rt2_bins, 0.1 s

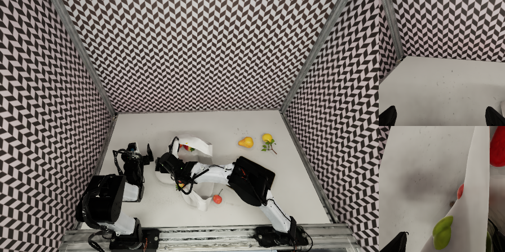R 328 195 67, 62 47 -63, 15 -86 -49, 87. L 373 321 142, 99 12 -10, 12 -99 1, 92. Camera -108 65 889, 63 0 -77, -2 -100 -2

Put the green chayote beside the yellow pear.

0 130 129 125 128 128 128 11 128 128 128 128 128 128 0
